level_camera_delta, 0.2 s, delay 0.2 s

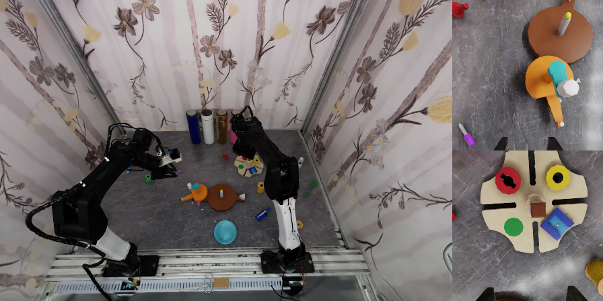R 96 733 578, 9 98 19, 90 0 -44, 53. L -222 695 457, 63 77 13, 20 0 -98, 29. Camera 877, 0 77 64, 100 0 0

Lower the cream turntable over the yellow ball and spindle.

R517526529506521498501 L500500500500500500501
